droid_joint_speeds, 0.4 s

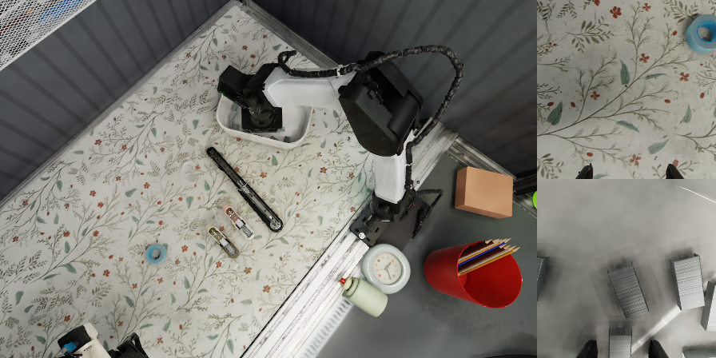R joints 8 116 78 -47 9 55, 388 -276 17, 11 -13 -99, -74 -67 1, 29. L joints 3 57 43 -48 7 13, 245 295 129, 48 -10 -87, -21 -98 0, 47. Camera 139 -8 760, 18 -21 -96, -76 -65 0

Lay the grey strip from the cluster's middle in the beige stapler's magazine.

[0.00, 0.02, -0.07, 0.09, 0.00, 0.00, 0.69, 0.00, 0.00, 0.00, 0.00, 0.00, 0.00, 0.50]
